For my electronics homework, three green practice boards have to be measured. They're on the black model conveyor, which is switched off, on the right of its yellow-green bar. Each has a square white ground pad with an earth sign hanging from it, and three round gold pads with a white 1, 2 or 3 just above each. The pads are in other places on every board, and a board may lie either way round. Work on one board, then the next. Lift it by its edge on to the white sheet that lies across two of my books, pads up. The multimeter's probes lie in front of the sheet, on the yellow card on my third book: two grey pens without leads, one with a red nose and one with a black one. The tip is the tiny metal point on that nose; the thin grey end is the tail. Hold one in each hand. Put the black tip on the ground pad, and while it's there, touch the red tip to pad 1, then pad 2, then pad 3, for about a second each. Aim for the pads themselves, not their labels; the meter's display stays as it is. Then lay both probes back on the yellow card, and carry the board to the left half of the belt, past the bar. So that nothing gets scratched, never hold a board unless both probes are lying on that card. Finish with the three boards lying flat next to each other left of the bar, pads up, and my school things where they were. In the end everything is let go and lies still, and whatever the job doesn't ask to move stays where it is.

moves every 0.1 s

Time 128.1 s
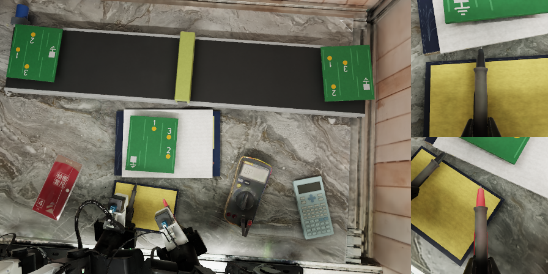C583 R477721220473581553589501545011 L445733230520578559597493477012

R503496497508497500490 L501496505505499498490
R504494500506499501490 L502494505505499498490
R504493503505501502490 L502491505505499497490
R504494502504501502490 L503491505505499497490
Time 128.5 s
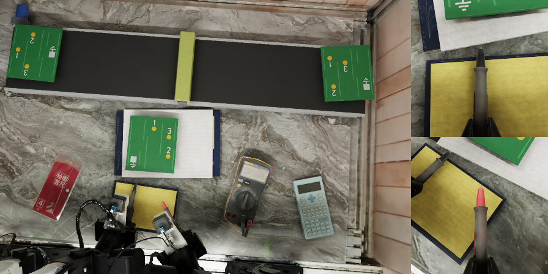C583 R476721219472579554588498547011 L444734230518579559597494477012

R504494502504501503490 L503491505505499496490
R504495501503501502490 L503491505505499496490
R504495501503501502490 L503491504504499496490
R502497501 L502493503503499497490
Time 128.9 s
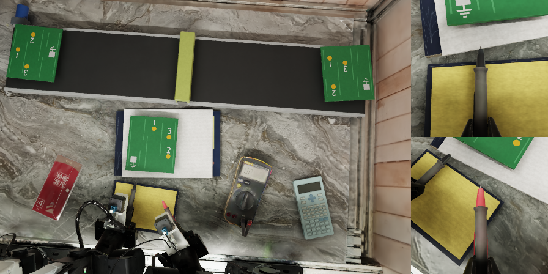C583 R477720219471577557588499547011 L445733231519577561597494478012

L502494501502499498490
L501496500
hold
hold
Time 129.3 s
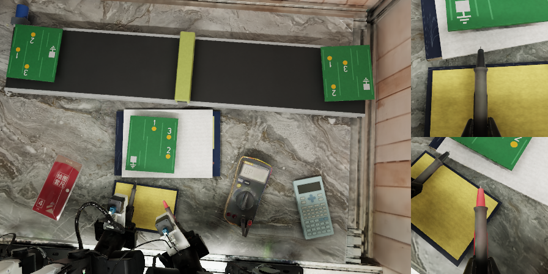C583 R477720219471577558588498547011 L445732231520575563597493478012

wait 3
L498505500499500502490
L496510499499500505490
L495514499499501506490
L494518499499501508490
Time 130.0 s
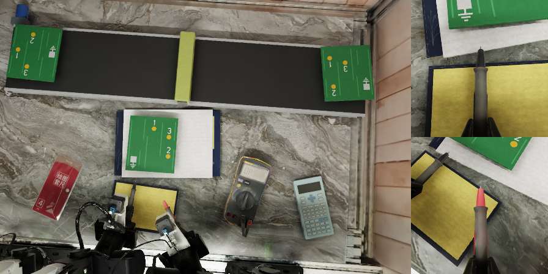C583 R477720219471577557588498547011 L445733231518576563597495478012

L494516499499501507490
L495513499499500506490
L497509500499500504490
L498507500499500503490
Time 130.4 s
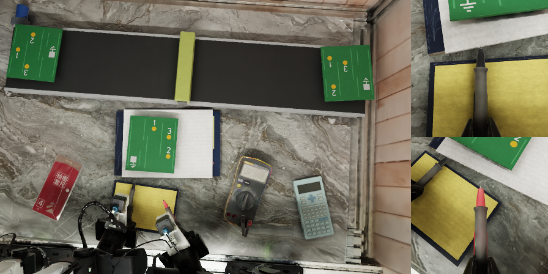C583 R477720219471577558589498546011 L444735231515577562598498478012

L498506500499501503516
L499505499499501502516
L499505499499501502513
L499505499
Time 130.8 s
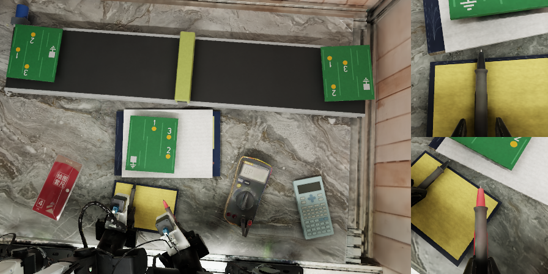C583 R477720219471577558589498546011 L443736231514577562598499478026

L499504499
L500502499
hold
hold
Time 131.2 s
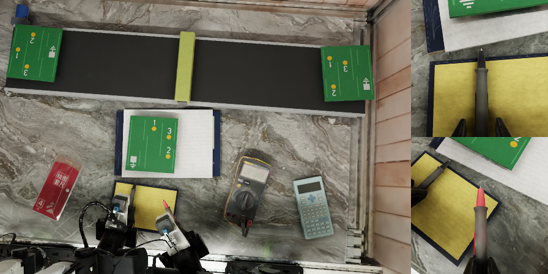C583 R477720219471577558589498546011 L443736231514577562598500478026

L503494499500500497500
L505487500500500494500
L504476502501501491500
L502467505502502489500
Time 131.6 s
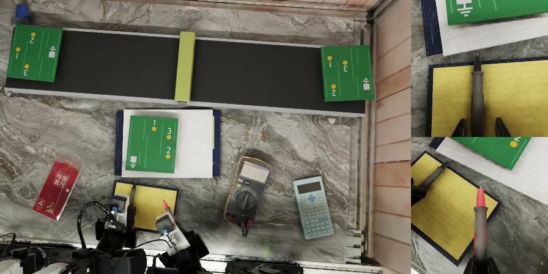C583 R477720219471577558589498546011 L445732231519576563597495477026

L488466509504505495500
L474471514506507503500
L474483511504506507500
R493502502500504501490 L470488512505508511500
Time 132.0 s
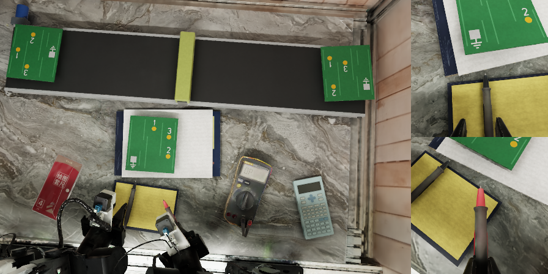C583 R477720219471577557589499546011 L440723235524572565596492472026

R487504505500507502490 L466489513506509514500
R483504507500509503490 L463489514506510515500
R472501512501515506490 L462486515507512516500
R461496517502519510490 L462487515507513518500
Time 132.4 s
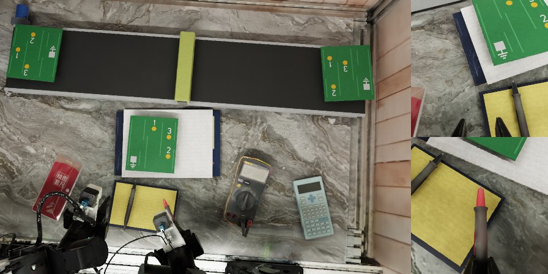C583 R474725220477579558592498539011 L429718240521570569594505466026

R463494516503518510490 L468491511506512517500
R462496518503521511490 L475494508506513516500
R462498519504523511490 L481496507506514516500
R469497516503519509490 L487498505505511512500
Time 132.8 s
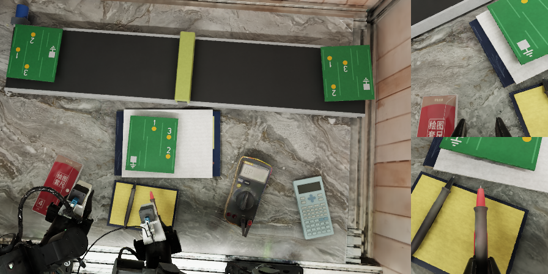C583 R462726224483577562598505521011 L421715244518568571588521458026

R477502514503516506490 L494498504505511510500
R484505512503514503490 L500499502506512509500
R489512510503511498490 L501499503507513508500
R496518507502507494490 L504496505509513506500
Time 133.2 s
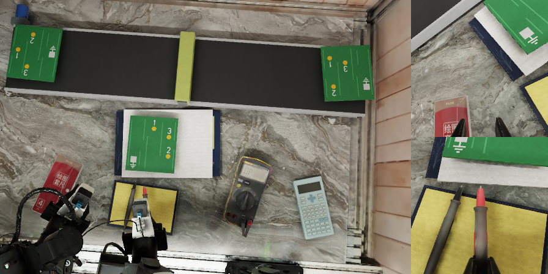C583 R457730226488576563599508509011 L419716244518567572579534449026

R503515504502504493490 L506494507510513504500
R504511504502503493490 L507493507510513504500
R503507504502502494490 L508492507510513504500
R502505504502502494490 L509491507510513504500
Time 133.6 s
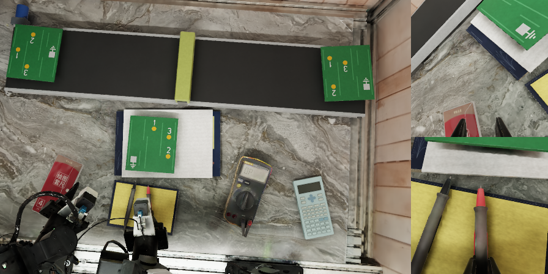C583 R458735226493577563600503507011 L419717245521563574569545443026

R502503504502501495490 L509491507510513503500
R502502504502501495490 L508491507510513503500
R502501504503501496490 L508491507511513503500
R502501504503501496490 L510490507511513503500
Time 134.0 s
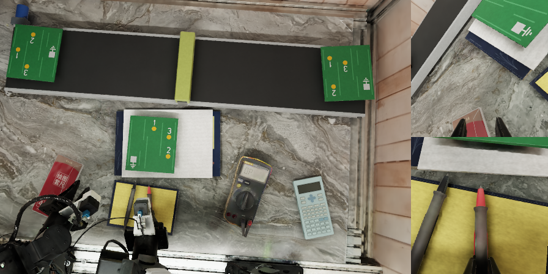C583 R458736226494578563600502507011 L419717247525560576557554439026

R502500504503501496516 L510490507511514503500
R501499504502501496516 L510488507511514503500
R502500504502501496513 L510488507511514502500
R501499504502501497500 L511488506511514502500
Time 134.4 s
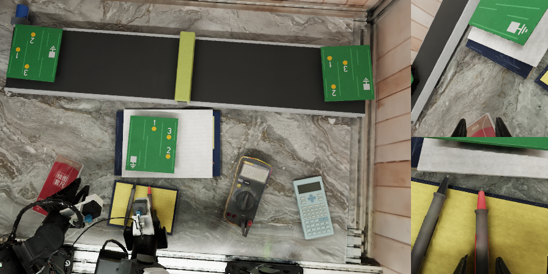C583 R458736226495577564600500507026 L419717248529556577545563437026

R501493503502500500500 L512488506511514502500
R499486502502500503500 L512487506512514502500
R499476503502500506500 L512486506512515502500
R500466505503499508500 L511485507512515502500
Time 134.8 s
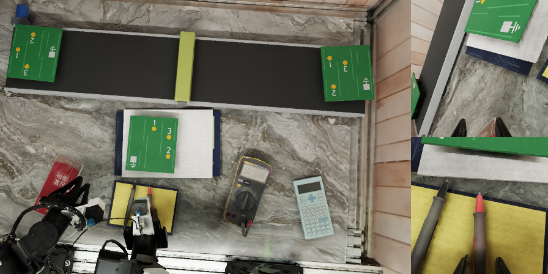C583 R458734227495576565600501506026 L419718249534554577531571437026

R512462509504497505500 L512485506512515502500
R526464513506496499500 L513485506512515502500
R528479510504496495500 L513486504510512499500
R536488511504495490500 L516487504510511498500
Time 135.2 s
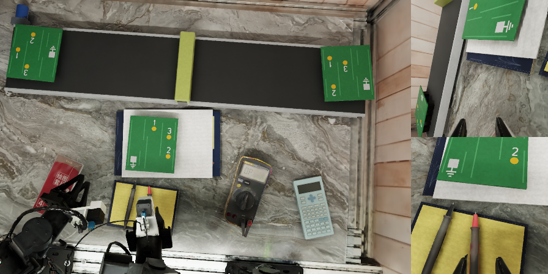C583 R461723230490572569599506509026 L420718250538552576518577438026

R540492512504494487500 L520488503511511498500
R546491513505494485500 L521490503511511499500
R546486515506493485500 L526491503511512499500
R546486514506492484500 L532491503512513499500
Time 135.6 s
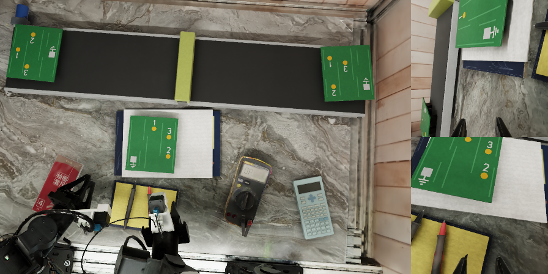C583 R473719234495569572599494513026 L424721250541552574506580440026

R546488514505492484500 L535491503513513498500
R544489513505492484500 L535489503514512497505
R540491511505493485500 L533484505515511494505
R534493509504493486500 L531479506514509493500
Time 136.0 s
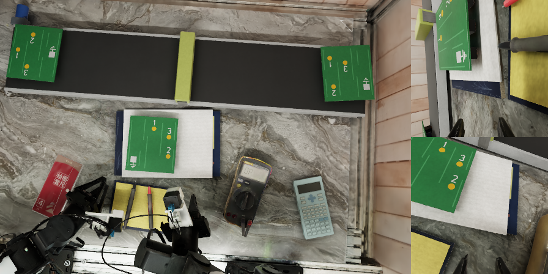C583 R485715237499566575597482517026 L430728248546555570490581442030

R529495507503494488500 L528476507514507491500
R521497505502495491500 L523475506512505490500
R518499504502495492500 L520477507510503491500
R516500504501496493500 L517478506509503491500
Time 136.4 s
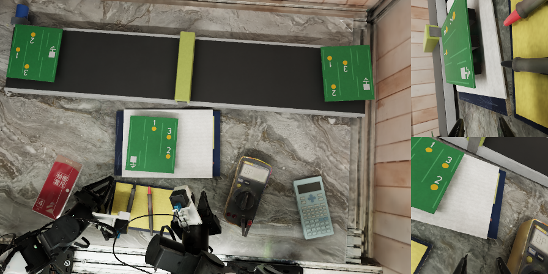C583 R492713240502564577594472521026 L435728249550550570486585449030

R515500504501497494500 L516481505508503492500
R513499504501497496500 L516482504507503492500
R512500503501497497500 L516482504507503492500
R512500503501498497500 L515482503506502493500
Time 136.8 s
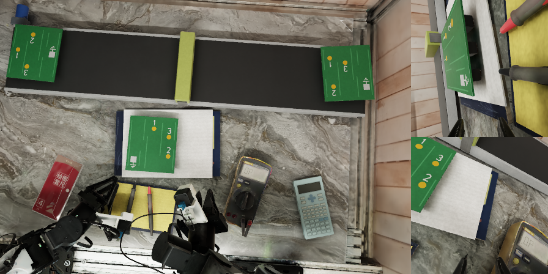C583 R496712241504563578592467522026 L437729248551549570483586452030

R510500503501498497500 L515482504506502493500
R507501502 L514481504506502492500
R506502501 L513481505505501491500
R504502500 L512479505505500491500
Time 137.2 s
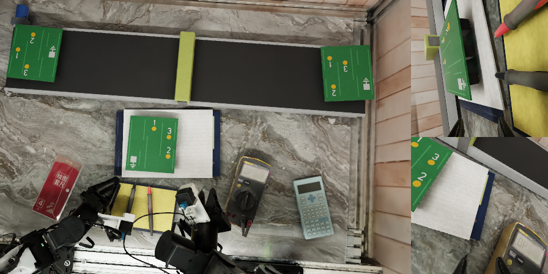C583 R497711241504562578591465523026 L438729248552549570481586453030

R503502501 L512478505504500490500
R503503501 L511479505504500491500
R503503500 L510480505504500491500
R502502500 L510481505504500491500
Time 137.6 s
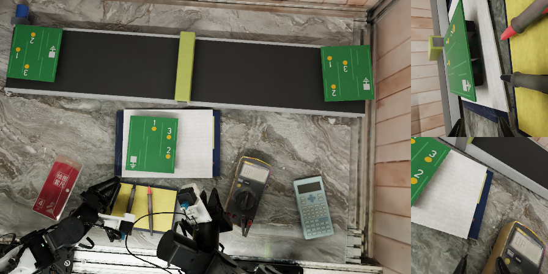C583 R498712241505562578590464523026 L439728249553547571483588455030

R499500501 L509483504503500493500
R498499501 L507488503502500495500
R498500501 L504493501500500497500
R498501500
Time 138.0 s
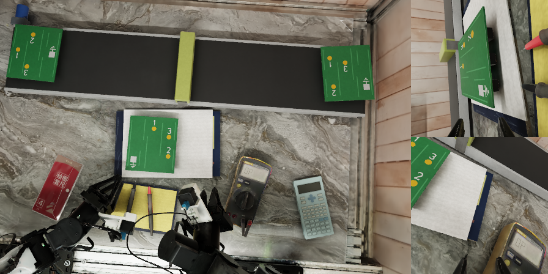C583 R498712242504562579591465523026 L441723250556541572488590458030

L499502499
L499504499
R500502499 L499505499
R500502499 L499504499
L498504499
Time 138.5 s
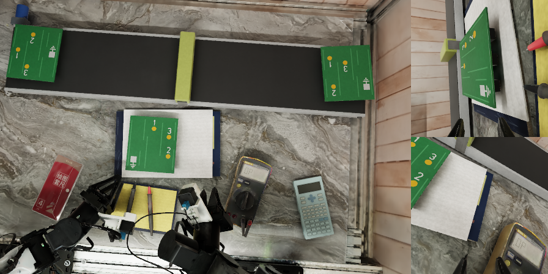C583 R498712242504562579591465523026 L441723250556541572489590457030

L499504500
L499502500
hold
hold
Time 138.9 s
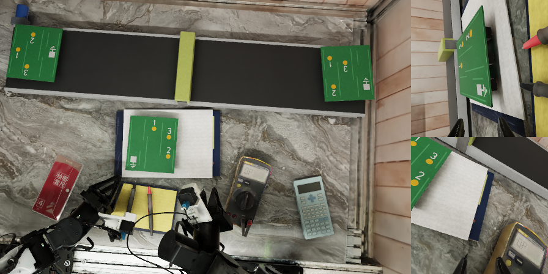C583 R498712241504562578591465523026 L441724250555543572488589456030

hold
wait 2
L502504503503502502500
L503508506505503505500
R505500503501499499500 L506513510508505508500
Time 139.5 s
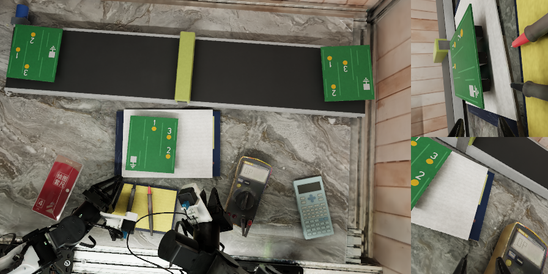C583 R498712242504562578591465523026 L441728250554546571482588456030

R511500505502498498500 L508510514511507508500
R519500509503497496500 L513502518511507505500
R521499513504496495500 L516495520511506501500
R522499515505494494500 L520490520509504498500
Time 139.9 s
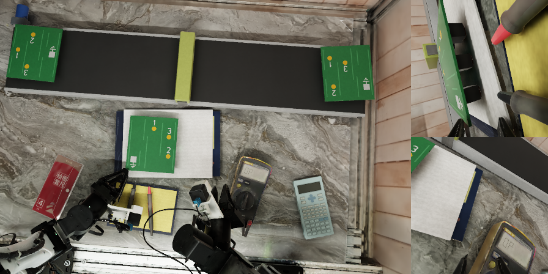C583 R505713243506561579590462522026 L443733254553547570473588461030

R521499517505493493500 L518493519507503498500
R520498517505491493500 L515496516505502499500
R518496519505491493500 L511498515503502499500
R517496519506490493500 L508500510
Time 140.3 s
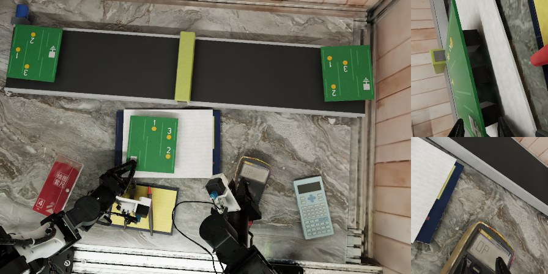C583 R517715248510558581586454523026 L449732260555543571474590465030

R517496519506489493500 L505501507
R517495520507489493500 L502501502
R516493521507488494500 L500501501
R514492522508488494500 L499499501502500500494
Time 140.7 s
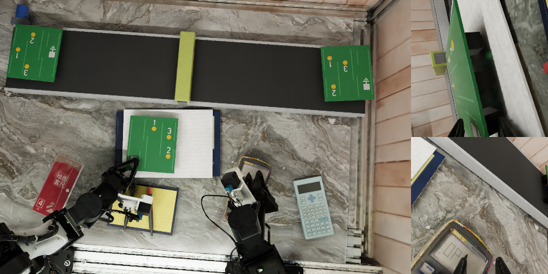C583 R528717253511556582581447525026 L450732261556543571474590465029

R514491522509487494500 L499497502502500500494
R513490523509487494500 L500493503502500500488
R514488524510487494500 L501489503502500500488
R514488525510487493500 L502482506502500500488
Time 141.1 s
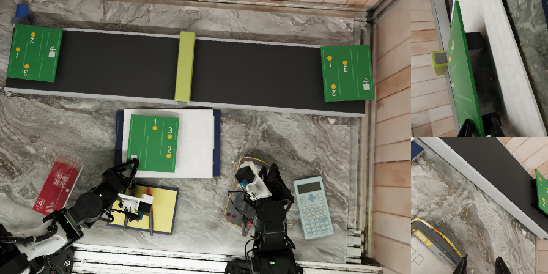C583 R537718257511552585577442526026 L451730262556543571474590466015

R515489524510487493500 L504477507502500500490
R515487524511487493500 L504475508501500502492
R516485525512487493500 L502477508500500504494
R515485525513487492500 L498475504500500503495
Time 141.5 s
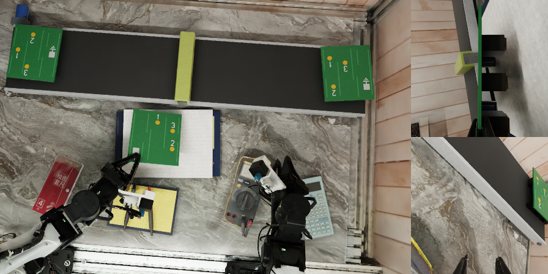C583 R546721262510551585572437529026 L454719265557537573478593469003

R516483525513487492500 L495473501502500503500
R508481521512489493500 L496476500503501501500
R509480521512489493500 L496465502507500496500
R511478524513490493500 L495457503510500493504
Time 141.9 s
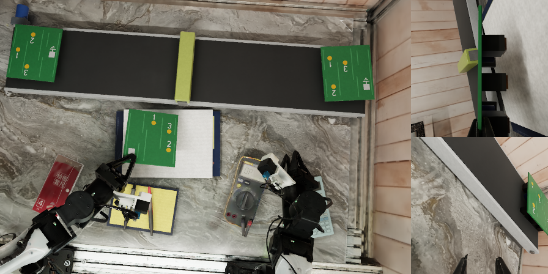C583 R552722265506548588567433532026 L452713264557538573477592470003

R513480522512492494500 L494458503510500493500
R516477525512492493500 L487460513511500492500
R519473528514491491500 L480467522510500494500
R516474526513492492500 L482477519508501496500
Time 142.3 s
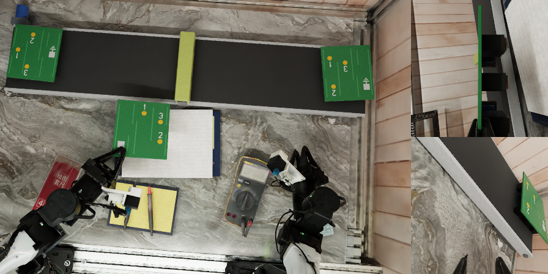C583 R558723268505545589564430531026 L446704269556531577482595475003

R514477523512492492500 L483481521507503496500
R511478521511492493500 L485484523507505496500
R516480522511493493500 L481486530507505496500
R512481519509494494500 L488485523507504496500
